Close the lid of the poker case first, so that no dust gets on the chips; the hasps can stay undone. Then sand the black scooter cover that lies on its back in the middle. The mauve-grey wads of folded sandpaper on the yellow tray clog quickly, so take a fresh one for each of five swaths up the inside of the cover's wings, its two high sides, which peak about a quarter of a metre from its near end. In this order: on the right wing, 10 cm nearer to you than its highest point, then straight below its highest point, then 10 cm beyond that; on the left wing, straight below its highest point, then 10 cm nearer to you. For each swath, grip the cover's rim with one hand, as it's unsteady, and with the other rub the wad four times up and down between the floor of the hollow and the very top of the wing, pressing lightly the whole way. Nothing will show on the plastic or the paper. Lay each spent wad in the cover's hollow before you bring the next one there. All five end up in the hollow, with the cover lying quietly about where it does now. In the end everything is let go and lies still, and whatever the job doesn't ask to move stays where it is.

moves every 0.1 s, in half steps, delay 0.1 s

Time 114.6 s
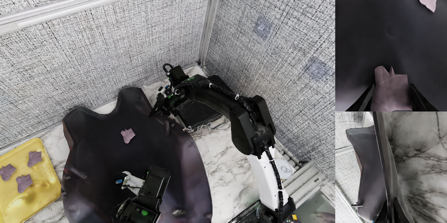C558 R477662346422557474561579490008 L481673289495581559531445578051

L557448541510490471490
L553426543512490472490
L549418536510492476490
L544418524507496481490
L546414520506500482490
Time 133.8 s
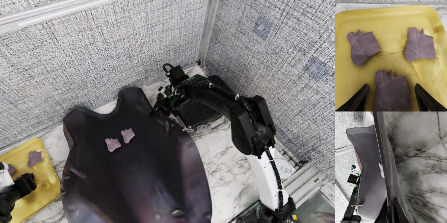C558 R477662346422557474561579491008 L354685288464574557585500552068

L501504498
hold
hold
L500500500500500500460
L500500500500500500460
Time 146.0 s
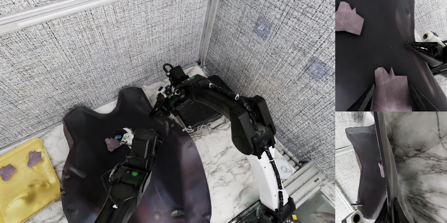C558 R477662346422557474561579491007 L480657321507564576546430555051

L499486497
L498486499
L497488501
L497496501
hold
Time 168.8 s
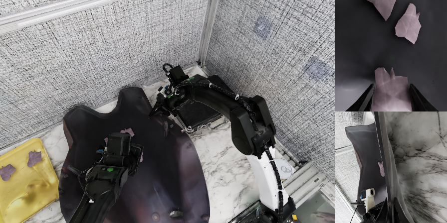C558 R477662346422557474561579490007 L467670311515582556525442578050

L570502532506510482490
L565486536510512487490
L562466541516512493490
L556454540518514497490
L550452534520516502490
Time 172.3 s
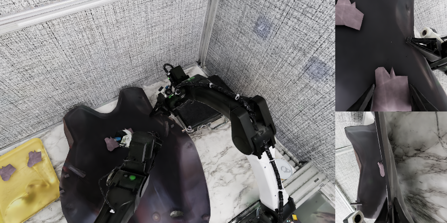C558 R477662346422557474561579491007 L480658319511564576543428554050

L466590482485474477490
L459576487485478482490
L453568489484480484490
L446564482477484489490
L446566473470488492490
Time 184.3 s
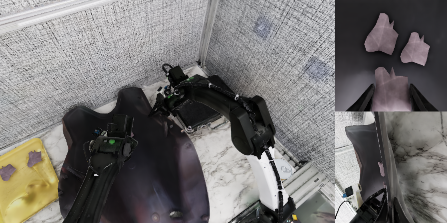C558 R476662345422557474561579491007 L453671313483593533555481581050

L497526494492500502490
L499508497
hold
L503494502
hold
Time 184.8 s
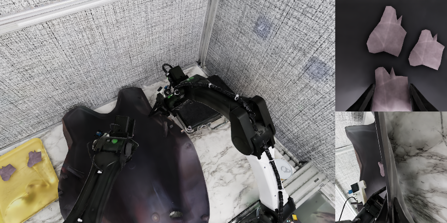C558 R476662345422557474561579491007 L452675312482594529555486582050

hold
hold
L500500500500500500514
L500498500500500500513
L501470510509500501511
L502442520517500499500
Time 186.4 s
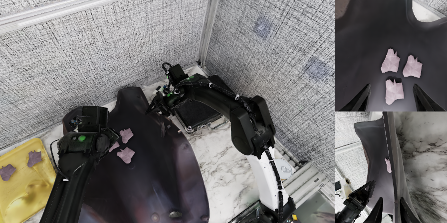C558 R475658344419551470556582487030 L437655315479589539562481576062

R512530507508502486510 L440414499515520506500
R512528507507502488500 L451420501516516505500
R521516508504502489500 L444418500518516506505
R527504509502502492500 L443422499517520507505
R534492513 L433424500518522508500
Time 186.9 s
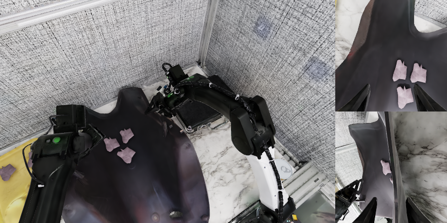C558 R476660345421555472559580491044 L425649314478588542568483571065

R529486515 L447432503518518506500
R538470518 L440436507518518508500
R549454520 L439442508520520509500
R561442522 L427442510521522512500
R546448516 L446446510520518509500
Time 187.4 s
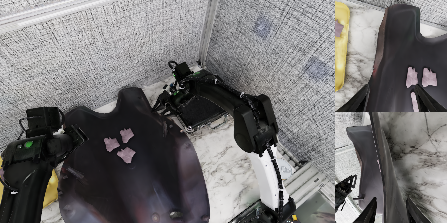C558 R483659348423557473562578489044 L412647312479587545575485565067

R545444494498500503500 L440456507518518508500
R544442468494498506500 L439468508518520508500
R550434455490496508500 L429476509517522510500
R550432443487498511500 L420492509514522511500
R552436443486500512500 L418506510514522511500
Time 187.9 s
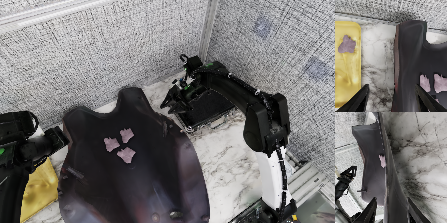C558 R493651347422557473561578489044 L397645311478584550580487558067

R552444435484502511500 L423522513513524510500
R547446432483500513500 L427544517509526508500
R542446432485502514500 L431558519507526509500
R542446432485502514500 L432562518507526509500
R528458452487502511500 L454538519510520506500
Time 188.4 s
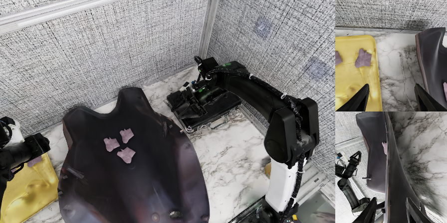C558 R503642336420552470558580483044 L380651309477582553586491550067

R514470473491500511500 L454530519514520508500
R503484488492500509500 L451534520514522508500
R503492490491500507500 L440550518513524510500
R503494490492502505500 L452548514510518506500
R502494492492502505500 L451550513511518509500
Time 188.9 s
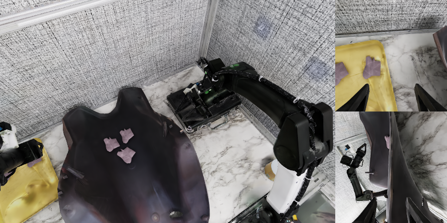C558 R505638332418549470555581482044 L369659309479580556591495542067

R501494494494502503500 L453544516513520510500
R501490498 L454546519514522511500
R501490498 L459548515512518507500
R501492498 L466542515512516507500
R501496498 L475530518513514505500
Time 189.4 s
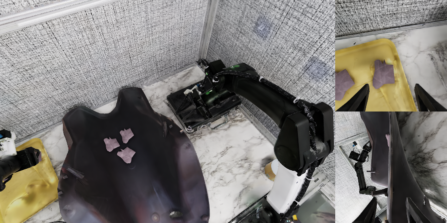C558 R506638331417547469554582480044 L360670308480579558594498535067

L484522523515512506500
L487522522514510504500
L489522519512508503500
L489526514509508501500
L489526510509508501500
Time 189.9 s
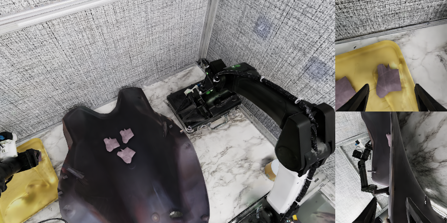C558 R506637331417546469554582479044 L357674309479577561595501531067

L489524510509508501500
L488518512509506501500
L490514513510506499500
L493512512510506499500
L495504513510506499500
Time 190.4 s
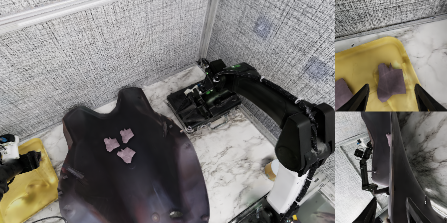C558 R506637331417546469554582479044 L356679309480577561595501530067

L494496515511504502500
L494492515511504502500
L494494515511504502500
L496496511509504501500
L498498508507502500500
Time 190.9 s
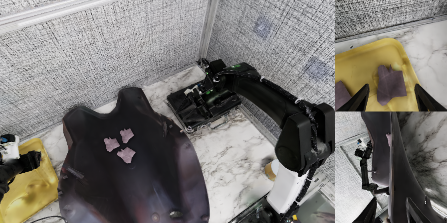C558 R506637331417546469554582479044 L356678310481575563596501529067

hold
hold
L503506499
L505508496
L505508496
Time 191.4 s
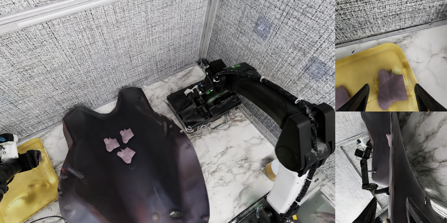C558 R506637331417546469554582479044 L355677311481573566596500528067

L503508495
L502504497
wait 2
L500512500
L501520503
L500526504
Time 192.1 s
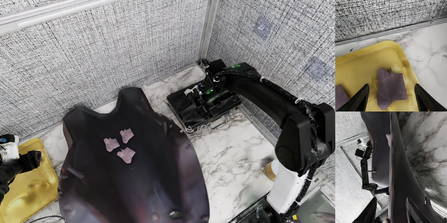C558 R506637331417546469554582479044 L355679311481574565596500528067

L500532504
L500528504
L500522504
L499518506
L499518506
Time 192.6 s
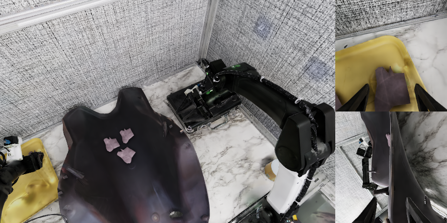C558 R506637331417547469554582479044 L355683311482574564596499528067

L500520504
L501516503
L501510503
L500504504
L500504504
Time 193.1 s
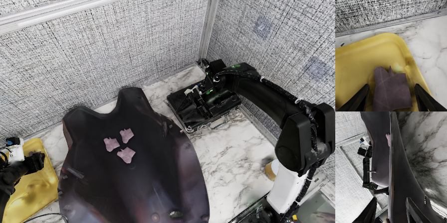C558 R506637331417547469554582479044 L355685311482574565596499528067

L500504504
L501504503
L499504502
hold
hold
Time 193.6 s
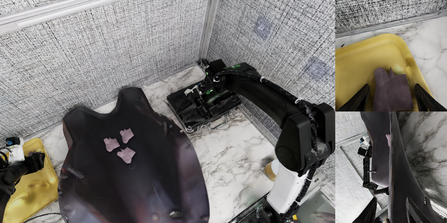C558 R506637331417547469554582479045 L355686311481574565596500528067

L498502499498500499460
L498502499498500499460
R484506495 L509474496496500500460
R470512487 L521444496495500501460
R458514485501500498500 L527418493492500502460
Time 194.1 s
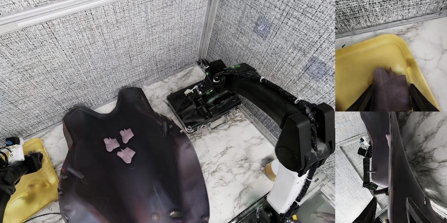C558 R506638331417547469554581478045 L355686312481574565596500528051

R461504487 L525418489492500502490
R463496492508502502500 L537394489492500505490
R465496496508504502500 L542372492496500511490
R462498494507504504500 L546352492496500514490
R465492496507502504500 L538366495499500513490
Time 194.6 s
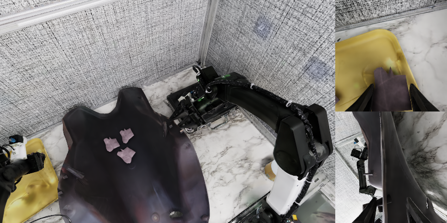C558 R500644327419548467556579476045 L361681310481579558596502528052

R464490498507502504500 L541378489497500512490
R464492498509502505500 L544394480494500510490
R459498494507502504500 L553392473491500511490
R466494494507502504500 L544402477494500510490
R477484500509502505487 L548394477496500511490
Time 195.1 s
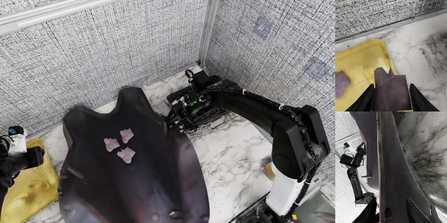C558 R494647325419548467556579476045 L369666309477581554596509527051

R487480506509502505487 L551392472496500514490
R493478508507502504492 L558390465494498515490
R494478506507502504500 L547402472497498512490
R495478504507502504486 L549400473497498512490
R494480503507500504486 L553404466497498512490
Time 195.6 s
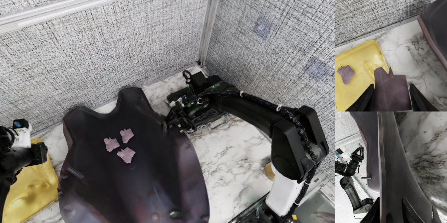C558 R492647325418548468556580476029 L379654308474582551596515524051

R495484501505500503492 L561402459495498513490
R496492500 L549410464497498512490
R497498501502500501492 L554408467499500513490
R497498501502500501492 L559416463497500512490
L571418458496500514490
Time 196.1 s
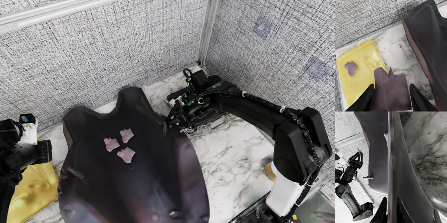C558 R491645325418548469555581478013 L389645305470582548595522522051

L556426464498500511490
L563426465500502512490
L564432463500500512490
L574434458497500512490
L556438464498500511490
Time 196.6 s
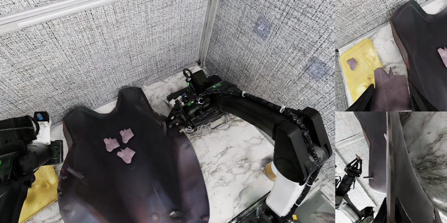C558 R491645325418548469555581477011 L402638302467582546594528518051

R499498502502500501494 L563442465498502511490
R499498502502500501494 L566452460497502512490
R499498502503498502495 L575454456496500514490
L557454459498500511490
L559462463498500511490
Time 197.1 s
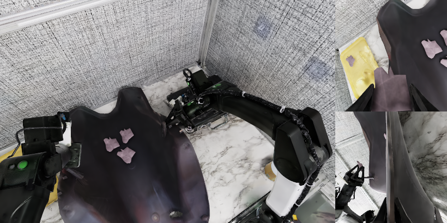C558 R491645325418548469555580476011 L418636300464583544593534512051

L557476459498498511490
L564486454496498511490
L551480461498498511490
L550482462498500511490
L546490462498498511490
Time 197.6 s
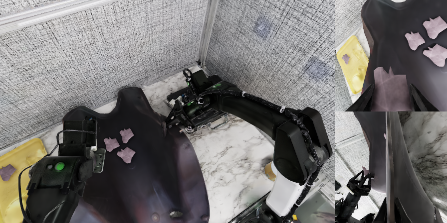C558 R491645325418548469555580476011 L432639297463584540592539506051

L551502456496498511490
L536494463499496509490
L540500463498498508490
L536506463499496509490
L541520459496496511490
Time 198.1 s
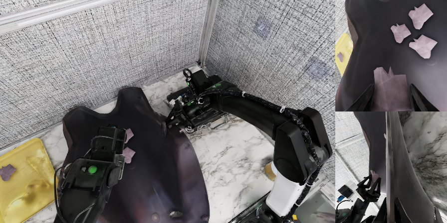C558 R491645325418548469555580477011 L443646293460584536591542501051

L529508466499496509490
L532510473499498509490
L531522472499498509490
L535538467496498511490
L525530473497498510490
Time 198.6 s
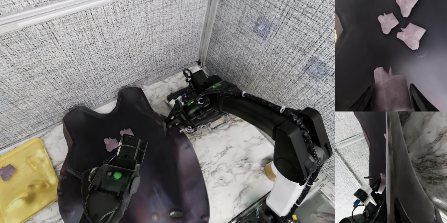C558 R491645325418548469555580477011 L452654288457584532589546498051

L527536479497498510490
L519540479498496508490
L518546478495496509490
L515542479495496509490
L509522484498498508490
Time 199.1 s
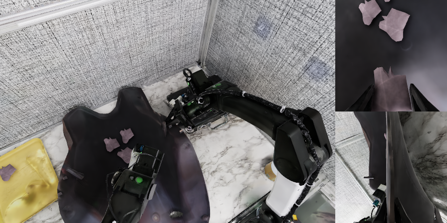C558 R491645325418548469555580477011 L459664284455585529588548495051

L501514487500498507490
L495512488503498506490
L495514488500498507490
L495514488500498507490
L496510491500498507490
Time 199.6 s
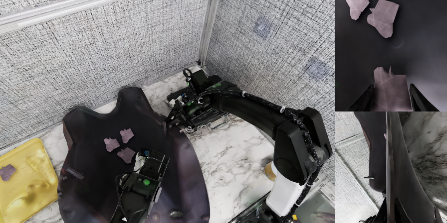C558 R491645325418548469555580477011 L461669283455585528587549494051

L494510490500498507490
L494510490499498506490
L495510488499500506490
L494504490499500506490
L493498489499500506490
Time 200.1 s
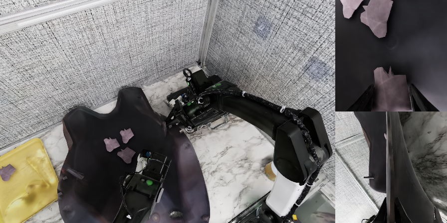C558 R491645325418548469555580477011 L462673283454585528587549494051

L492494490500500507490
L492494490499500506490
L491494488499498506490
L491492488499498506490
L493492489499500506490
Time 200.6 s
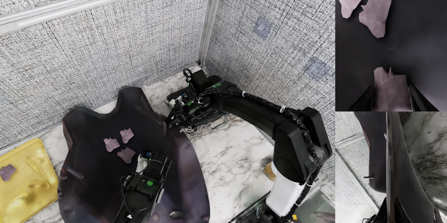C558 R491645325418547469555580477011 L462673283454584528587549495051

L493492491
L496492495
L498490496
L499490497
L499492497
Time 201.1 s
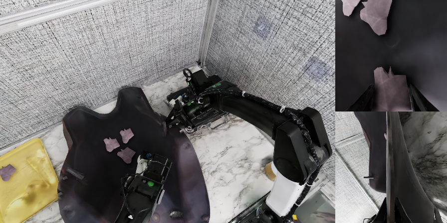C558 R491645325418547469555580477011 L461674282452583527586551494051

L500492500
L502492501
L501490503
L501492503
L501494503
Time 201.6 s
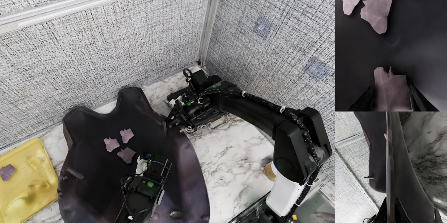C558 R491645325418547469555580477011 L461673282452583527586552494051

hold
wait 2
L497516494496498500490
L494530487493498500490
L469522475486502512490
L445510463480508526490
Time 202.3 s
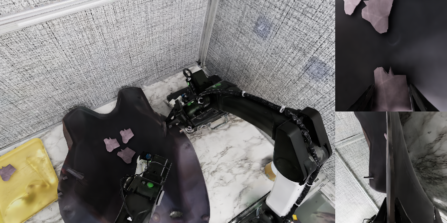C558 R491645325418547469555580477011 L461673281451583527585552494051

L433480465479512532490
L419458459476514537490
L423436466477512535490
L437416477482514531490
L449410479485514526490
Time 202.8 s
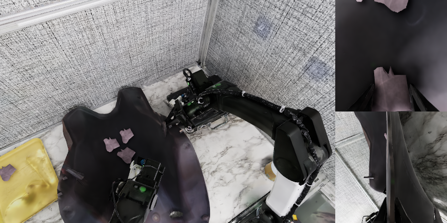C558 R491645325418547469555581477011 L452668276441578524576563483051

L448406478484512523490
L449408479485512517490
L456414481485512510490
L458420477485510505490
L460424477486510501490
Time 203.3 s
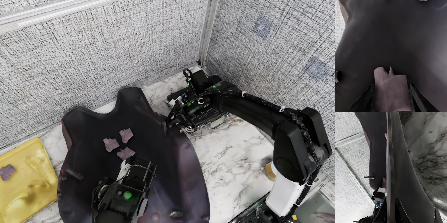C558 R491645325417547469554581478011 L445651273437574524569568474051

L456428472487510495490
L454432468487510490490
L451438464488510486490
L451442462487510483490
L451452457488512477490
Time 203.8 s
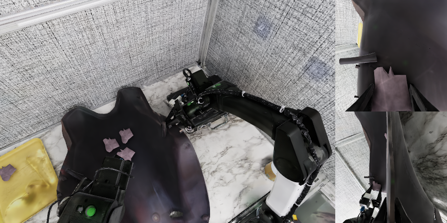C558 R491645325417547469554581478011 L437637269443577527571563470051

R503502502 L449456456488512472490
L439452454496512467490
R503502502 L429446456503510463490
L471448478501512470490
L517454503499514483490
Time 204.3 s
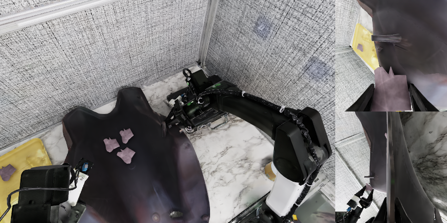C558 R491645325417547469555581478011 L425626262460586531582549470051

L547478523496518486490
L559528535492520486490
L549570531487518487490
L540574531488516488490
L539574532489516487490
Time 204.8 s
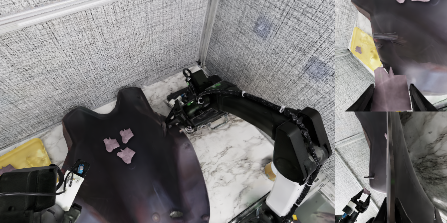C558 R491645325418547469555581478011 L430623262467589532582544463051

L536566533493514484490
L540568538494510494490
L546574544492508505490
L552580549494506510490
L547582551496500514490
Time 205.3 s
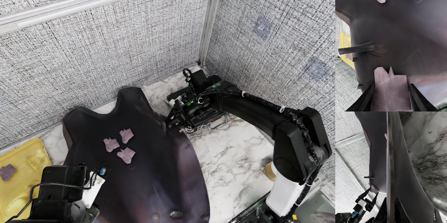C558 R491645325418547469555581478011 L438634264470591528579540453051

L535580546499494513490
L530580543502490513490
L524584538503486511490
L521590531503484511490
L520598526502480508490
